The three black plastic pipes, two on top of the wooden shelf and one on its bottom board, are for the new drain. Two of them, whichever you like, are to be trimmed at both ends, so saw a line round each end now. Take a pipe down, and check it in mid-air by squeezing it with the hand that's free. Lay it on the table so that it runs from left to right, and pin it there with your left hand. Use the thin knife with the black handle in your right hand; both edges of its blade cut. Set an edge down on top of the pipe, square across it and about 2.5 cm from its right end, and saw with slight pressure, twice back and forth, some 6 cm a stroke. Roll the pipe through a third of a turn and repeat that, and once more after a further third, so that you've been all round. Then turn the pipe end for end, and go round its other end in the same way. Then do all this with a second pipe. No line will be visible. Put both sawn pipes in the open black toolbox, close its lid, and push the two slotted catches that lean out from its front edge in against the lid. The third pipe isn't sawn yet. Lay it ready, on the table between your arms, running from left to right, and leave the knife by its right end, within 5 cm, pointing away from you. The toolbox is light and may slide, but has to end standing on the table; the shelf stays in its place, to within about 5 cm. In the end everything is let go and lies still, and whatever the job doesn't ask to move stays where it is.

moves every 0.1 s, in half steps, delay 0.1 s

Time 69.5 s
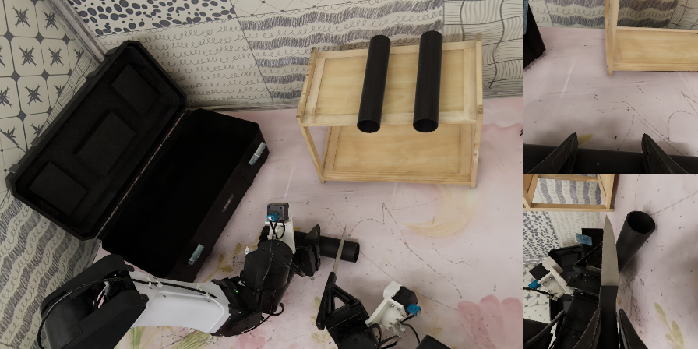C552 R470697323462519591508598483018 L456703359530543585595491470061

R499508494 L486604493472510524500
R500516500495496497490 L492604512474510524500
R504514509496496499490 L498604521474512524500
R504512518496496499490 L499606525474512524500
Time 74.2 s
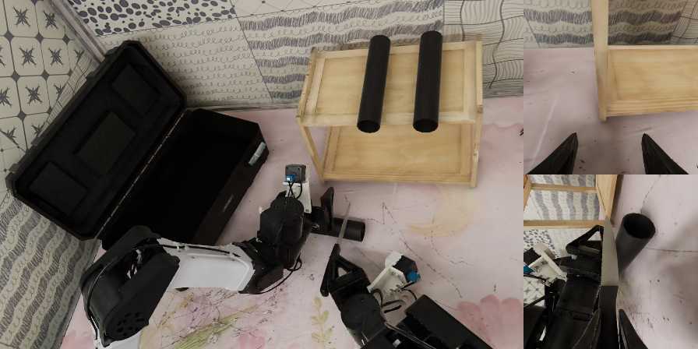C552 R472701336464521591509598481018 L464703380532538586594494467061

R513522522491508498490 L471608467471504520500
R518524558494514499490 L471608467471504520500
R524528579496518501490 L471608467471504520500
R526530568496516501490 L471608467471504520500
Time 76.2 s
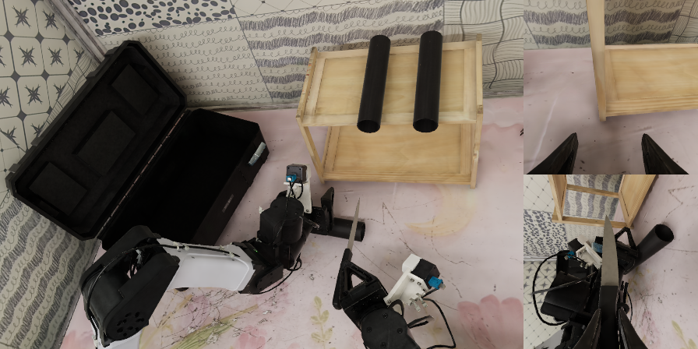C552 R481685326463521591523596487018 L464703380533539586594496466061

R585594454466488391490 L487430497500506508500
R574586461468486390490 L485418487492522520507
R565572466472486391490 L485420478486538531507
R548572476476486391490 L483444465475558550505
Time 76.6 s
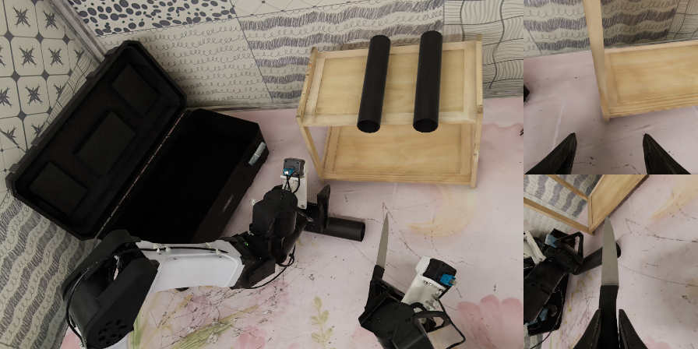C552 R492695321475547584566572479018 L463696379534543583592501461065

R537572482480488390490 L480472451466574566500
R524574487481490396490 L477496435459584578500
R523562493486494403490 L474508424454592583500
R524546499495500425490 L472516414452594583500
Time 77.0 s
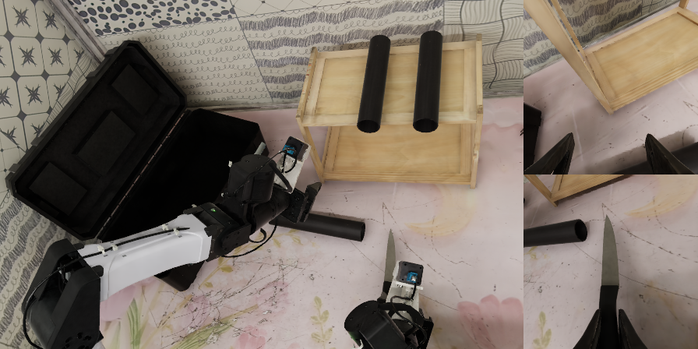C552 R494706319494565576594529483018 L461687377542563565574518435067

R525536503501502445490 L468522411451596581500
R527526503503506467490 L474552413450598574500
R521516504507506482490 L475584415447600570500
R515506501506506491490 L478604421447600560500
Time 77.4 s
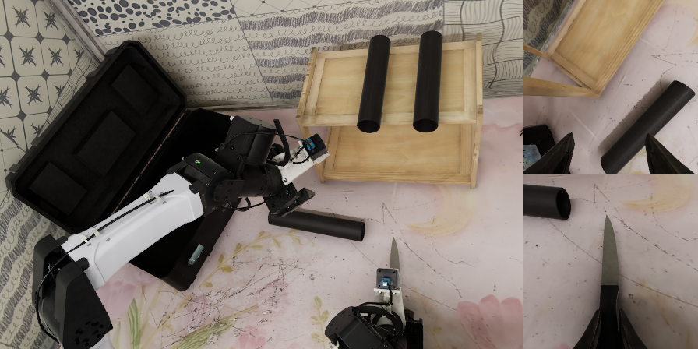C552 R496713319509566574599503485018 L463684371537587532525523406067

R514504497505506493490 L483598428449600549500
R515502495503506493529 L488586439456586535500
R515502495503506493529 L490578449462572524500
R517498492501506494523 L485574458471548516500
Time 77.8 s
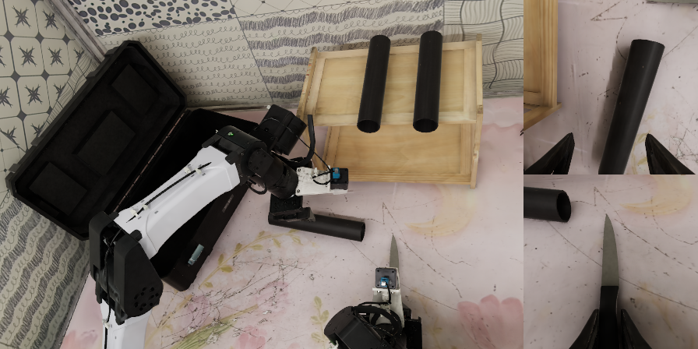C552 R496713320509566575599503485034 L464697368525597505485509401067

R517494492501504494500 L486568472477530509500
R515470493501504494500 L488558482485516505500
R513446491501504494500 L492550489488510502500
R511424494501504494500 L496544489490506500500
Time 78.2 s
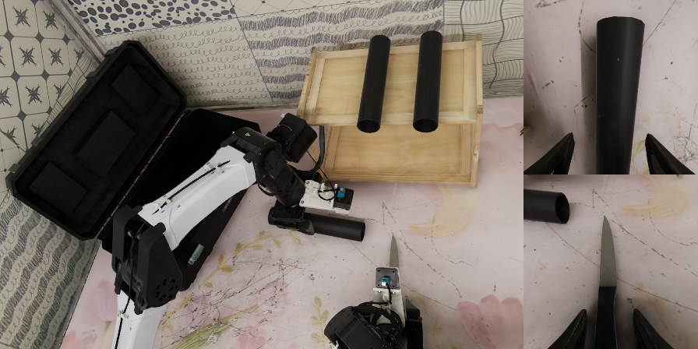C552 R496711319510565575599502484046 L463706365519598495470501404067

R509418496499504494500 L496544489490504500500
R514450491494504493500 L493538487490502500500
R519484484492504489500 L493532485488502500500
R521506482492504489500 L493526485488502500500
